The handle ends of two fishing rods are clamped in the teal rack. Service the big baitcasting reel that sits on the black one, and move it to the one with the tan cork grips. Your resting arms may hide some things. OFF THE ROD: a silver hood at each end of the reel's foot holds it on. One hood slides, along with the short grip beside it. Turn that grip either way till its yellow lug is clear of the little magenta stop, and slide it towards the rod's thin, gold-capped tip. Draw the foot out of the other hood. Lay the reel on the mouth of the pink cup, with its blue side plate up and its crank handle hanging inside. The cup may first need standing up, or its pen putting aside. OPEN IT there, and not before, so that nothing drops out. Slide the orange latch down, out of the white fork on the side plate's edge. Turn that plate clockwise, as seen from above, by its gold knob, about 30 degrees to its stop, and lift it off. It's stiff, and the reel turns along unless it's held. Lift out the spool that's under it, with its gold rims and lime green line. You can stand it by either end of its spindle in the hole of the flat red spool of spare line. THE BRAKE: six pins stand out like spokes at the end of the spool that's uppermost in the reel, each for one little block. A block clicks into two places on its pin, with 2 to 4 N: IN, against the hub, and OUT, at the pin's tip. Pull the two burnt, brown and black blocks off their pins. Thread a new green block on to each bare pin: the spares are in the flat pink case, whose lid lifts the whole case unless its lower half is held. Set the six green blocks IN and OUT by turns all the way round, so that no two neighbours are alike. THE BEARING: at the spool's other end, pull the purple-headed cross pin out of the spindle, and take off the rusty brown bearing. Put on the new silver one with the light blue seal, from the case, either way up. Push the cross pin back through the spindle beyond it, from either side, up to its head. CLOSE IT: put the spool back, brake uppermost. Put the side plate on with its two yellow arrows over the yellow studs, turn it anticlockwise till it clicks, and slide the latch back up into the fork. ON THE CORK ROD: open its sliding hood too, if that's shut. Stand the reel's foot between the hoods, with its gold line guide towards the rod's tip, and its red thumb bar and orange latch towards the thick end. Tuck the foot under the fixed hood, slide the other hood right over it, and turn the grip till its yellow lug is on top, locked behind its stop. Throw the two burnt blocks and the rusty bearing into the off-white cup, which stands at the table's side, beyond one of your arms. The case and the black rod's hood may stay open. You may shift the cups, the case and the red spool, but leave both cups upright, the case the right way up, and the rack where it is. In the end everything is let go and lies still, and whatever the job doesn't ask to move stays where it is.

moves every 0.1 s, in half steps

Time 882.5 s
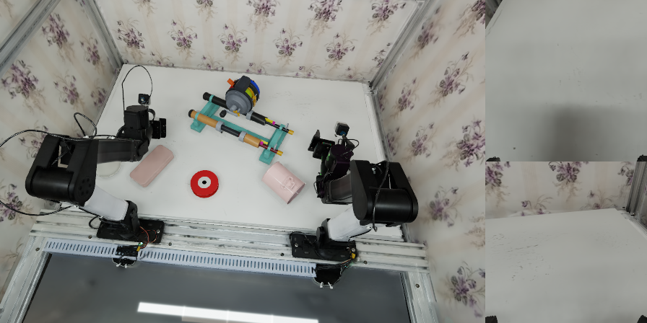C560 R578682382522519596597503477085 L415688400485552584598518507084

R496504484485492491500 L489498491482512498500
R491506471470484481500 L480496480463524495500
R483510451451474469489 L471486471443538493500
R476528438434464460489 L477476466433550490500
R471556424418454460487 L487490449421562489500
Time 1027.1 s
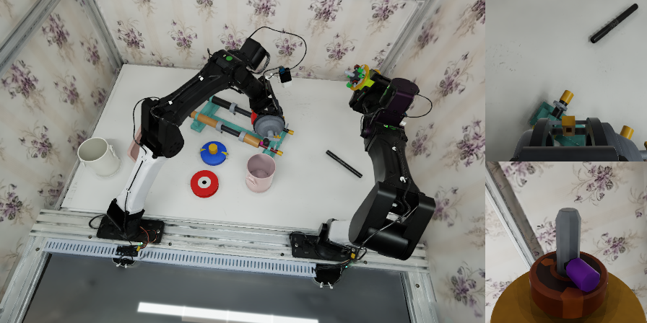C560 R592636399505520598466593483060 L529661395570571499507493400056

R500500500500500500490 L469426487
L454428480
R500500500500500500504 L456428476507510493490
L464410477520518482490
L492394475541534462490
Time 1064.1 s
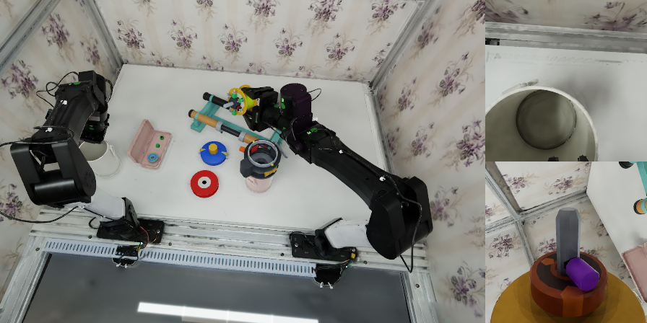C560 R501640381431526568496592461060 L380675367454589507501493600010

R500500500500500500490 L492514459483492508500
L494514458482492506500
R500500500500500500504 L496512460484494504500
L499508470488496503500
L500504482492498501500
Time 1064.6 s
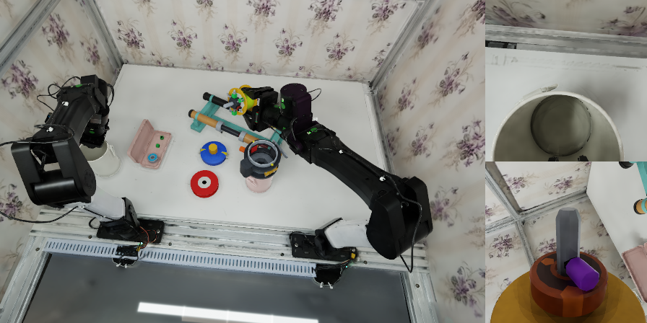C560 R501640381431526568496592461060 L379676363451587500498499600010

R500500500500500500490 L499500490
hold
R500500500500500500504
hold
R500500500500500500490 L500498504
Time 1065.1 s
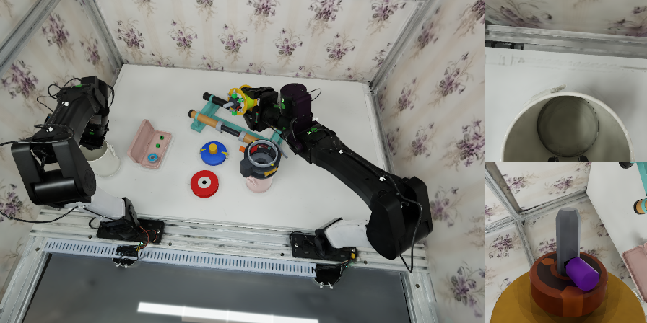C560 R501640381431526568496592461060 L379677362451587498498500600010

L502498504
R500500500500500500504 L500498504
hold
hold
R500500500500500500490
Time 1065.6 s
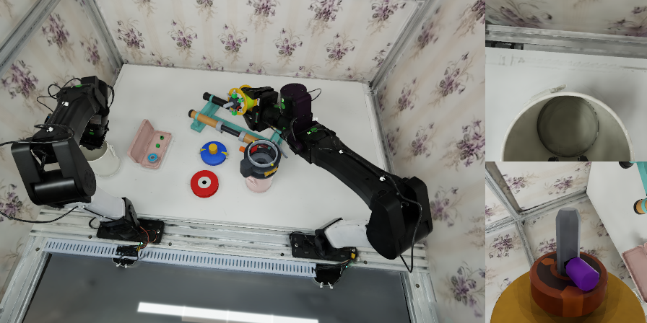C560 R501640381431526568496592461060 L379677362451587498498500600010

hold
R500500500500500500504
hold
hold
R500500500500500500490
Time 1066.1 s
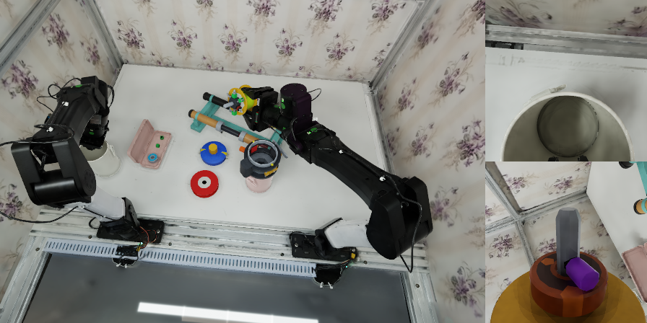C560 R501640381431526568496592461060 L379677362451587498498500600010

hold
R500500500500500500504 L500498502502500500515
L502498502502500500515
R500500500500500500490 L502500502500500500510
hold
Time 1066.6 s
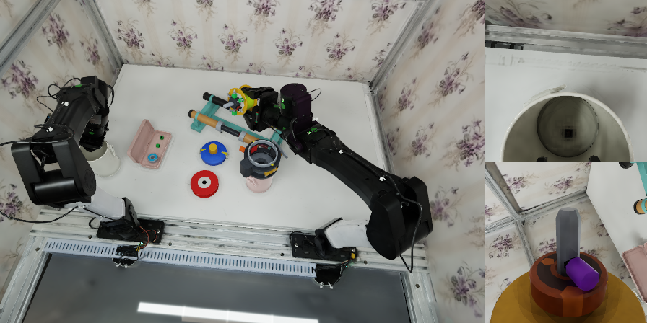C560 R501640381431526568496592461060 L379676362451587499497500600023

R500500500500500500504
hold
hold
R500500500500500500490
L513484507502512502500
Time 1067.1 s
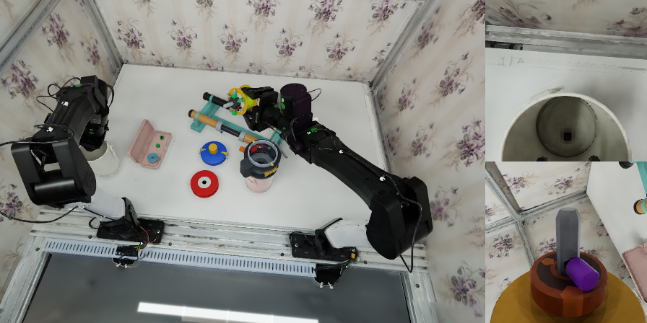C560 R501640381431526568496592461060 L379676362451587499498500600023

R500500500500500500504 L523468514502522504500
L549460531507548507500
L570456543511568511500
R500500500500500500490 L577468547511578513500
L573484547509580515500
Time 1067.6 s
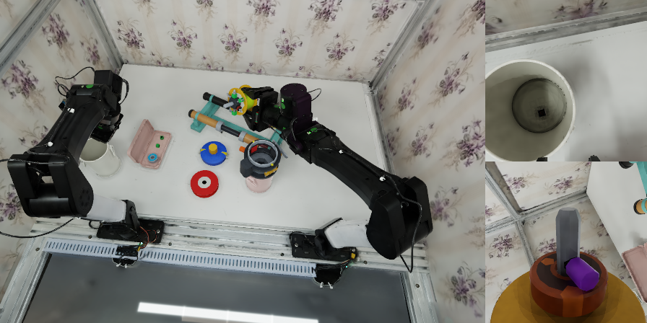C560 R501640381431526568496592461060 L391669369451585521532494595023

R500500500500500500504 L560502542505570514500
L554506543505564514500
R500500500500500500490 L565510552511570513500
L578512559513580513500
R500500500500500500504 L591520568517590514500
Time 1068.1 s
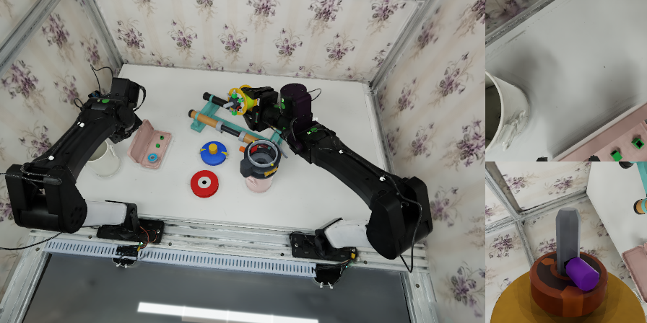C560 R501640381431526568496592461060 L404672376461581543571496571023

L596522575519596514500
R500500500500500500490 L600532579521598514500
L602534581525600514500
R500500500500500500504 L586538576525584510500
L569544570523568508500
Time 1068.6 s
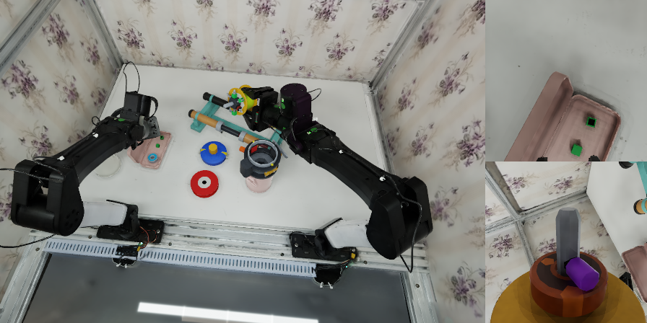C560 R501640381431526568496592461060 L419683386485577562597499524023

R500500500500500500490 L546548558520546504500
L529548547520530502500
R500500500500500500504 L518544538518518500500
L509538535518512498500
L505518530518508496500
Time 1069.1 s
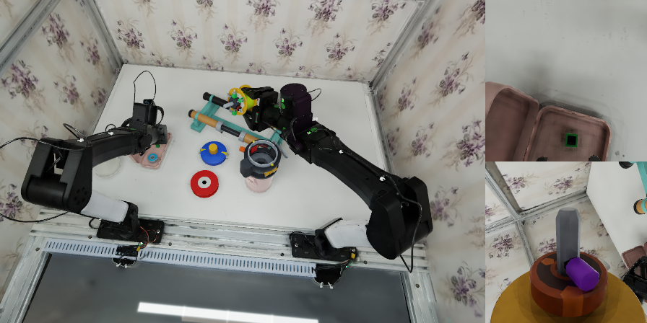C560 R501640381431526568496592461060 L423695390494576565600501508023

R500500500500500500490 L504500524516506496500
L506488518516504496500
R500500500500500500504 L505490514512504499500
L503494510510504499500
R500500500500500500490 L503496508508504499500
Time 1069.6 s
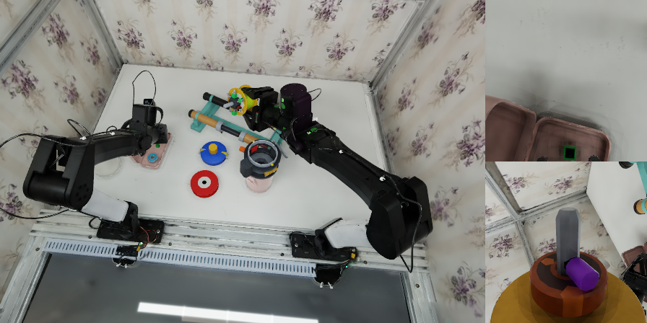C560 R501640381431526568496592461060 L424695392495573568600500507023

L503496506506502499500
R500500500500500500504 L502496504
hold
hold
R500500500500500500490
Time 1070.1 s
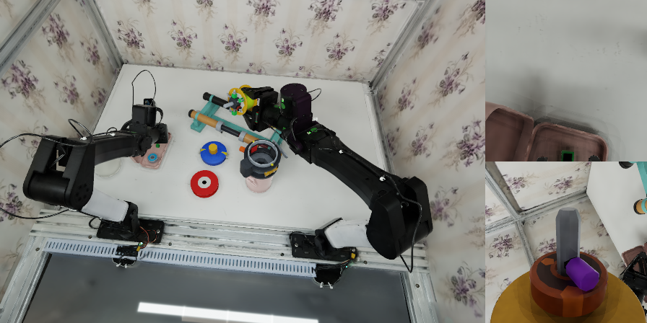C560 R501640381431526568496592461060 L424695393496571570600499506023

hold
R500500500500500500504 L500520498500502500500
L498538498500506500500
L500546498498506500500
R500500500500500500490 L500542502
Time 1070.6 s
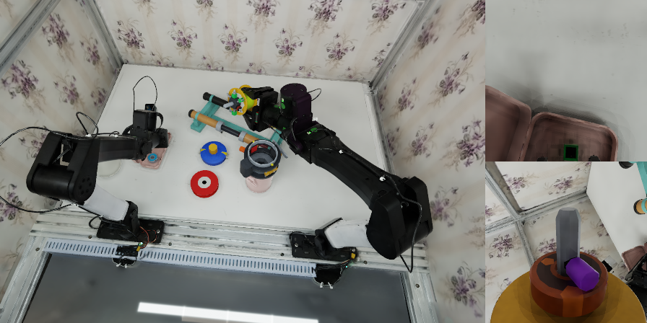C560 R501640381431526568496592461060 L424701391497573569600500504024

L503526508
R500500500500500500504 L503520510506502497500
L501520508
L501522508
R500500500500500500490 L501514506
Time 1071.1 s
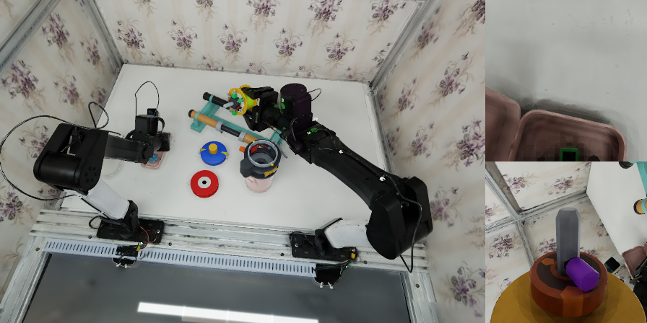C560 R501640381431526568496592461060 L424706392498572570600499503023

L501506506
R500500500500500500504
hold
R500500500500500500490 L500504500
L500504500
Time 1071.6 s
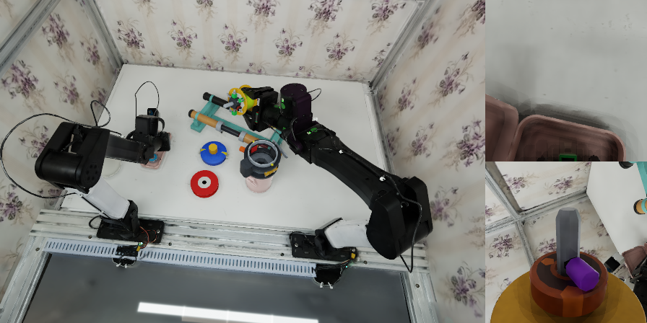C560 R501640381431526568496592461060 L424706393499571571600499503023

R500500500500500500504 L498506498
L498504500
hold
R500500500500500500490
hold
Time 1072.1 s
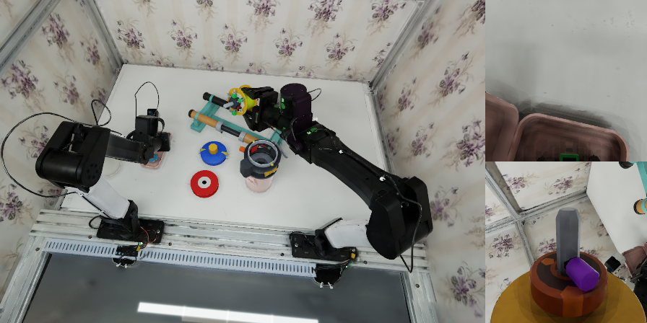C560 R501640381431526568496592461060 L424706393499571570600499503023

R500500500500500500504 L500500500500500500483
L500500500500500500483
R500500500500500500490 L500500500500500500492
hold
R500500500500500500504
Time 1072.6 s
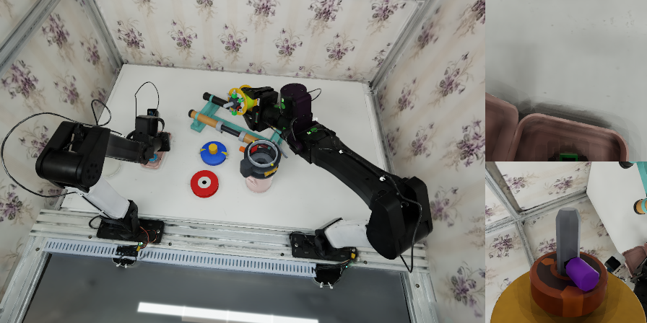C560 R501640381431526568496592461060 L424706393499571570600499503010

hold
R500500500500500500490
hold
R500500500500500500504
hold
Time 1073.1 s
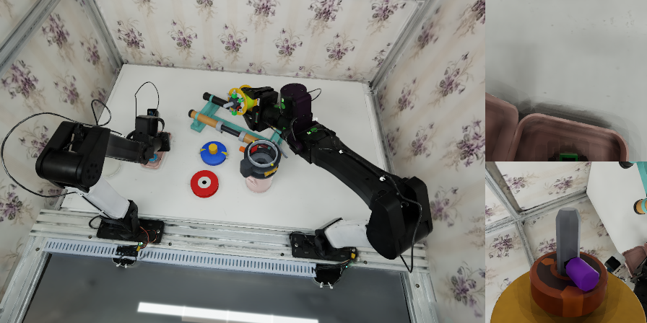C560 R501640381431526568496592461060 L424706393499571570600499503010

R500500500500500500490 L502478500
L504456500
R500500500500500500504 L510428499
L515402505
R500500500500500500490 L530384499495504492500
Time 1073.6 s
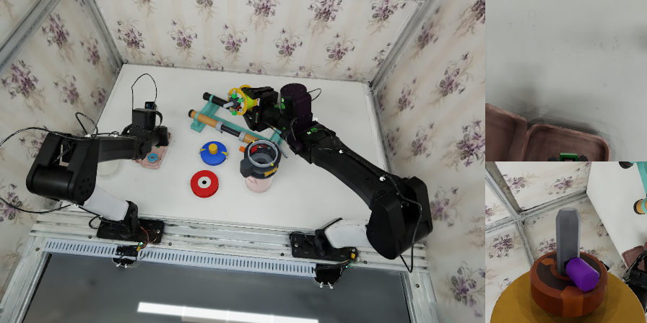C560 R501640381431526568496592461060 L425696394499569572600498502010

L543382488485508485500
R500500500500500500504 L566390474467516467500
L585404462453524452500
R500500500500500500490 L602418450442530439500
L611426439435534434500
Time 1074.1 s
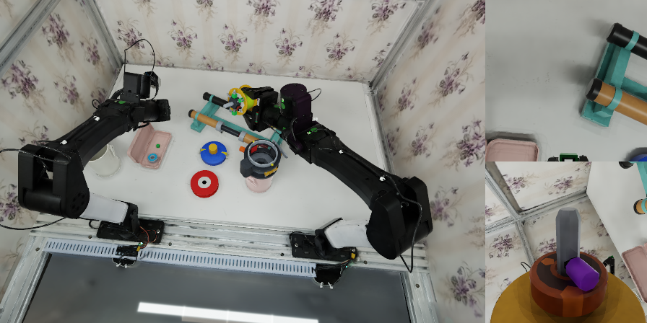C560 R501640381431526568496592461060 L438669396525574563597476491010

R500500500500500500504 L614430435431536432500
L616426433431536430500
L620414430433538428500
R500500500500500500490 L620404430433538428500
L620396432435538426500
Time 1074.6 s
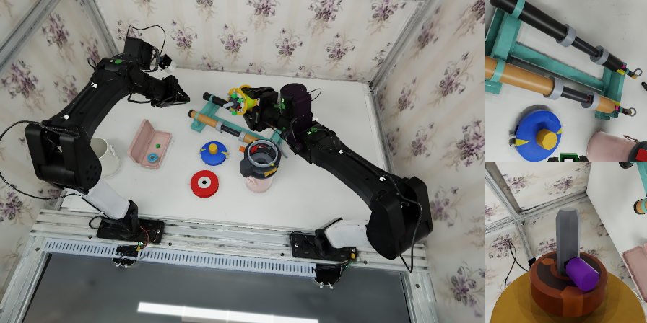C560 R501640381431526568496592461060 L459653393565570529575436486010

R500500500500500500504 L618390432435538426500
L612394433437536430500
L604392436439536433500
R500500500500500500490 L588414449451528446500
L575434465460522460500
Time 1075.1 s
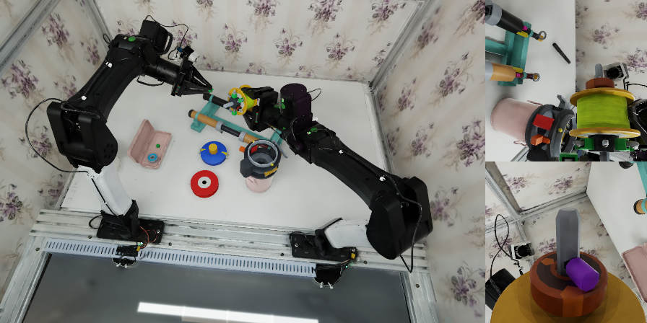C560 R501640381431526568496592461060 L478637388590544497544410496010

R500500500500500500504 L560462476469514475500
L551476491480508484500
R500500500500500500490 L539484488487504489500
L531484483493502491500
R500500500500500500504 L520486482493502493500
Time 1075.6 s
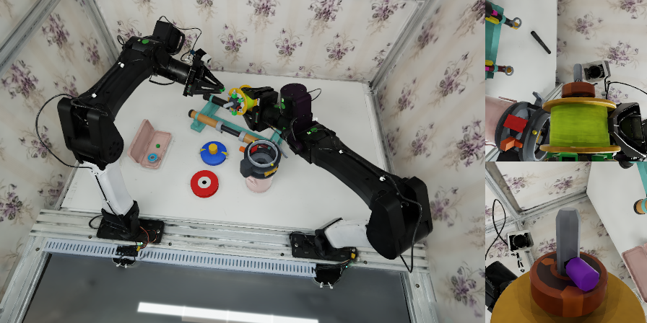C560 R501640381431526568496592461060 L486637388592538490538408503010

L512484481493502495500
R500500500500500500490 L506472481497502494500
L504472480499504494500
R500500500500500500504 L504472478499504494500
L504472478499504494500
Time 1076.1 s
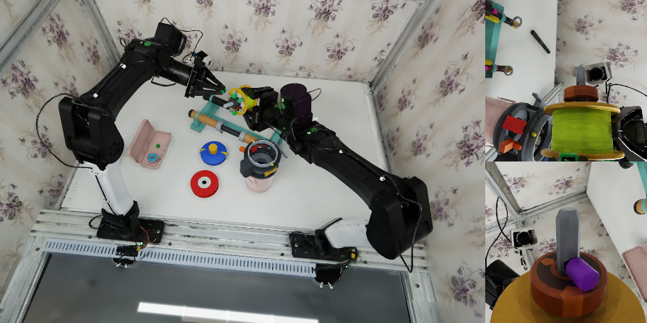C560 R501640381431526568496592461060 L487637388592537490537407505010

R500500500500500500490 L504474480500504496500
L502482484
R500500500500500500504 L501492490
L500498496
R500500500500500500490
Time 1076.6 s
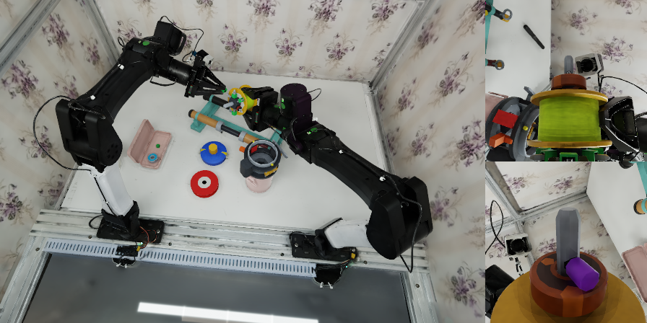C560 R501640381431526568496592461060 L487635385593535489536407504010

hold
R500500500500500500504
hold
R500500500500500500490
hold
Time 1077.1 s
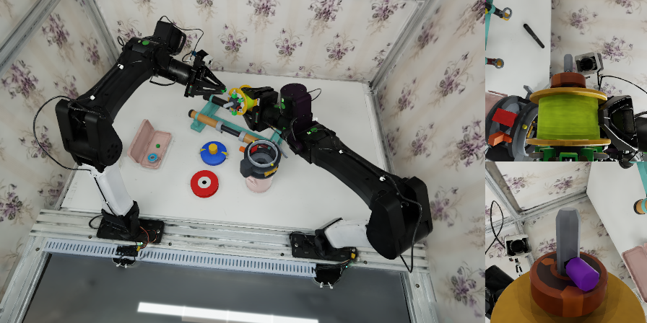C560 R501640381431526568496592461060 L487634385593535488536407504010

R500500500500500500504
hold
hold
R500500500500500500490 L502500500
L504500496
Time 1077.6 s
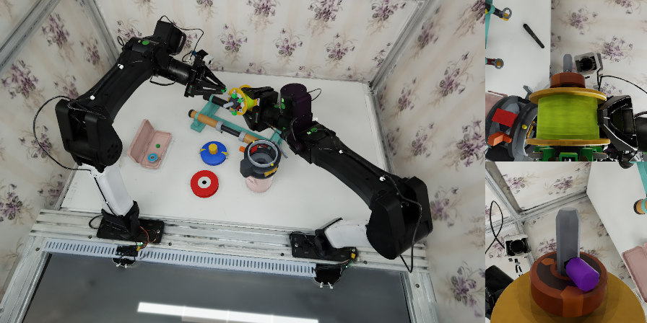C560 R501640381431526568496592461060 L487634385593535488536407504010

R500500500500500500504 L504500496
hold
hold
R500500500500500500490
hold
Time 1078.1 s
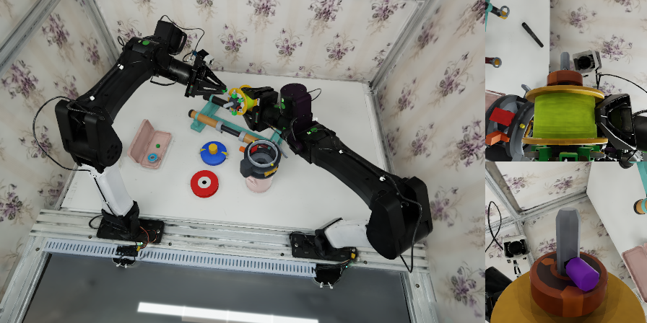C560 R501640381431526568496592461060 L488633384593535488536407504010

R500500500500500500504 L498506502
L500508502
R500500500500500500490 L500510500
L502508498
R500500500500500500504 L504506496
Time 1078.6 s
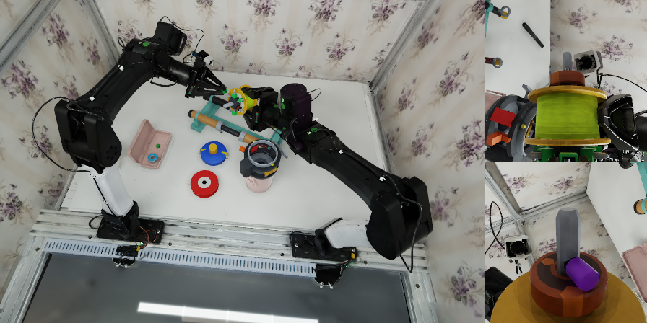C560 R501640381431526568496592461060 L488634384593535488536407505010

L505502493
L505500493
R500500500500500500490 L505500493
L505502493
R500500500500500500504 L507502493
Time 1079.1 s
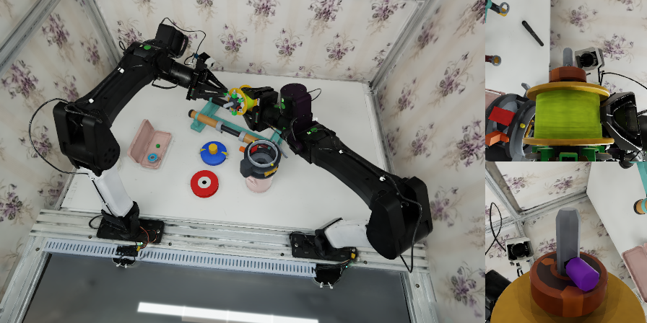C560 R501640381431526568496592461060 L489635383593535488536407504010

L506502495
R500500500500500500490 L504500498
hold
R500500500500500500504
hold
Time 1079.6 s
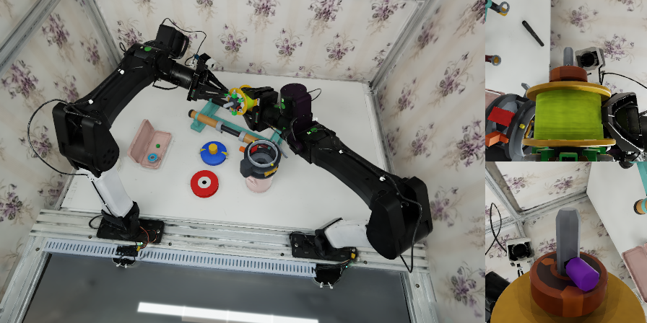C560 R501640381431526568496592461060 L489635382593535489536407505010

R500500500500500500490
hold
R500500500500498500504
L502500498
R500500498500498500490 L504500496
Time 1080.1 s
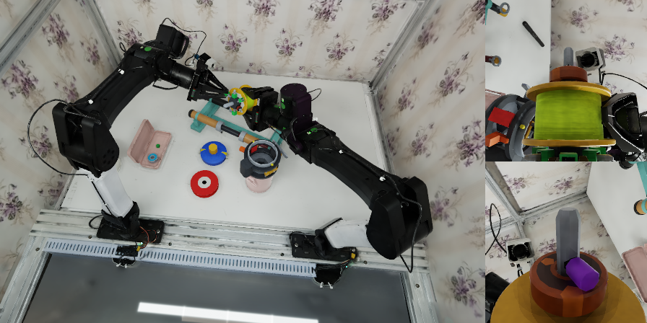C560 R501640381431526568496592461060 L489635382593535489536407504010

L503500494
R498500498500500500504 L505502493
L505502493
R500500500500500500490 L503500494
L503500494
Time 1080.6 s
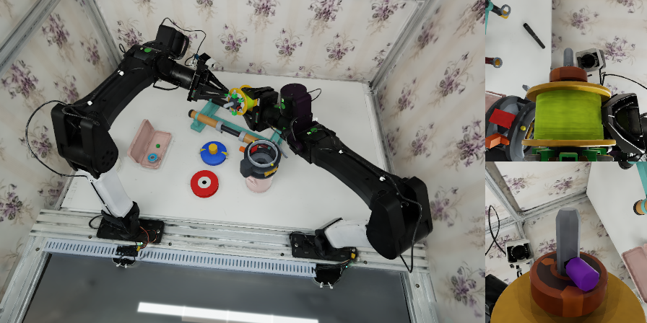C560 R501640381431526568496592461060 L489635382593536490536407504010

R500498500500500500504 L503500494
L503500494
R500500500500500500490 L503500494
L502500496
R500498500500500500504
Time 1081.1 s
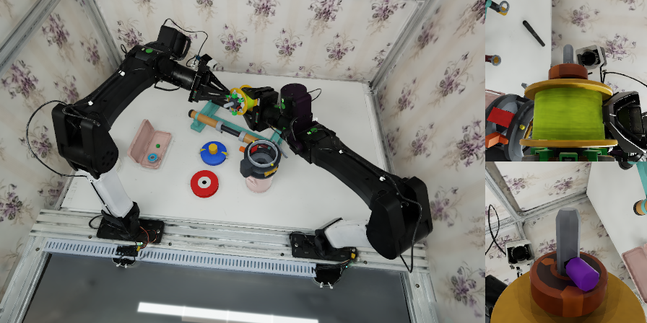C560 R501640381431526568496592461060 L490635381593536489537407504010

hold
hold
R500500500500500500490
L494498505
R500498500500500500504 L493498507
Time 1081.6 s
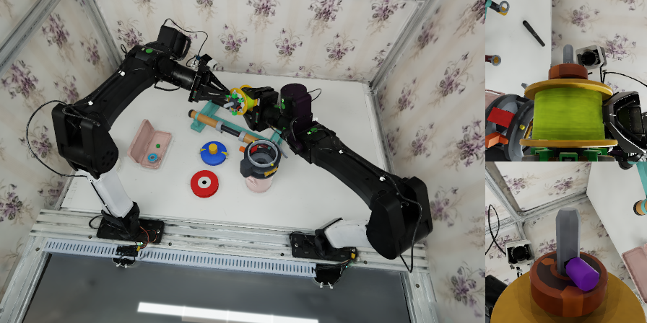C560 R501640381431526568496592461060 L490635381593536489536407504010

L494498505498500498512
R500500500500500500490 L494498505498500498512
L497498506500500498509
R500498500500500500504 L495500507
L495502509
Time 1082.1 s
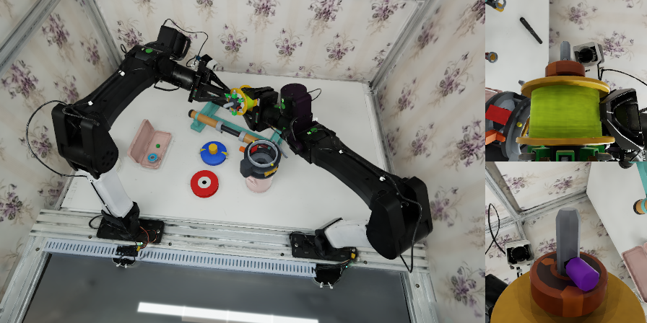C560 R501640381431526568496592461060 L490635381593535488535407504021

R500500500500500500490 L495502509
L497502508
R500500500500500500504 L499502506
L478494506
R500500500500500500490 L459486508
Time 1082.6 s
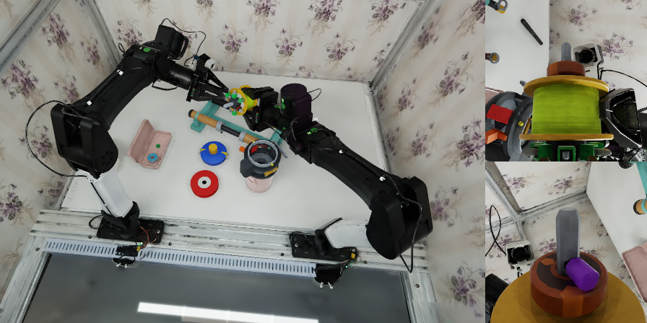C560 R501640381431526568496592461060 L488634382593535489535406504021

L457470496519492506500
R500500500500500500504 L470462477535486511500
L487460451558476519500
L494450440582468520500
R500500500500500500490 L499462452590462521505
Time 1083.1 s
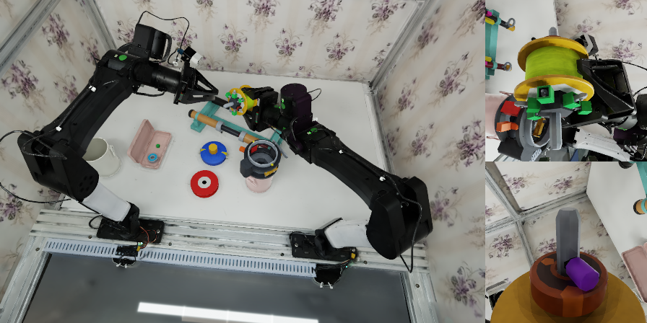C560 R501640381431526568496592461060 L482627371591542507542411482022

L500476478590456520505
R500500500500500500504 L498504502586450518500
L495522511584446516500
R500498500500500500490 L498526518582448514500
L498518526581450510500
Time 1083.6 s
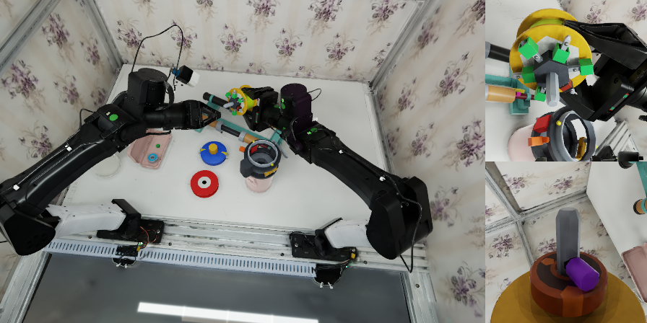C560 R501640381431526568496592461060 L484634360581542541559435452025

R500500500500500500504 L509498551562460502500
L517488569544466498500
R500500500500500500490 L510472565529474493500
L506474544522482494500
R500500500500500500504 L498474526515488493500
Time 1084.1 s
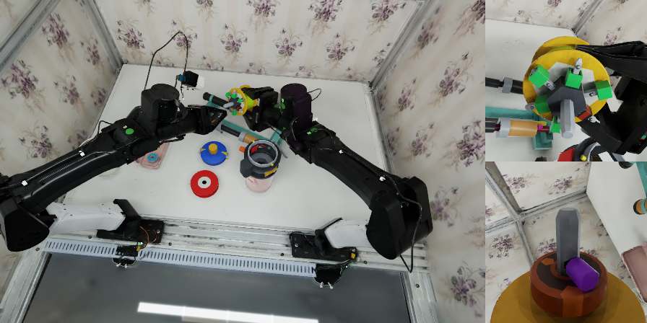C560 R501640381431526568496592461060 L487636366574535557566446448025

L498476518513490493500
R500500500500500500490 L499482514512492495500
L499484512510492495500
R500500500500500500504 L499490510508494497500
L501496506
